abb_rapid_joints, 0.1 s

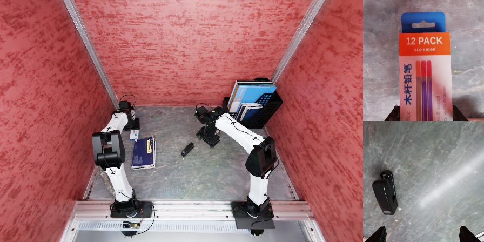R joints 35 113 106 -81 -1 79, 309 -84 160, 1 2 -100, -70 -72 -2, 69. L joints 9 114 89 -43 3 1, 460 363 98, 37 1 -93, 11 -99 3, 47. Camera -119 62 883, 63 -1 -78, 0 -100 1
T_ROB_R: MoveAbsJ [34.6,113.4,105.8,-81.5,-1.2,79.3], vmax, fine, tool0;
T_ROB_R: g_MoveTo 68.7;
T_ROB_L: MoveAbsJ [9.0,114.0,89.3,-43.5,2.9,0.9], vmax, fine, tool0;
T_ROB_L: g_MoveTo 46.8;

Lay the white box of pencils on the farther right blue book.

T_ROB_R: MoveAbsJ [34.7,113.9,105.9,-81.8,-1.3,79.1], vmax, fine, tool0;
T_ROB_R: g_MoveTo 69.8;
T_ROB_L: MoveAbsJ [5.3,105.0,78.6,-37.0,-2.6,-7.1], vmax, fine, tool0;
T_ROB_L: g_MoveTo 35.7;
